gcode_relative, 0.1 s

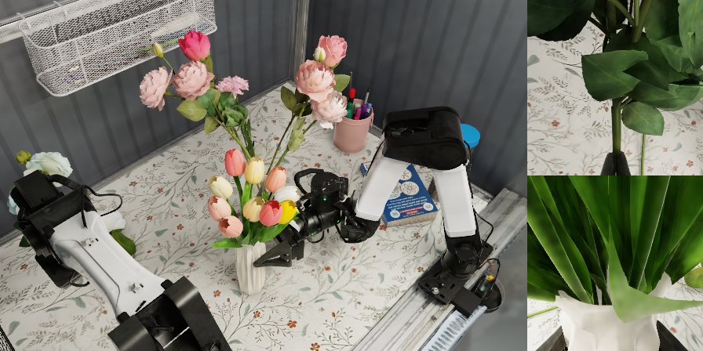R 281 36 128, 26 96 -4, 97 -26 -1, 60. L 435 298 189, 41 -8 -91, 2 -100 9, 0. Camera -115 385 891, 50 -48 -72, -69 -72 0

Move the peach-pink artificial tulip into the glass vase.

T1 G91 G1 X0.0 Y0.0 Z0.0 A0.0 B0.0 C0.0 S54.4
T2 G91 G1 X2.0 Y7.7 Z-19.2 A0.5 B2.0 C0.6 S0.0
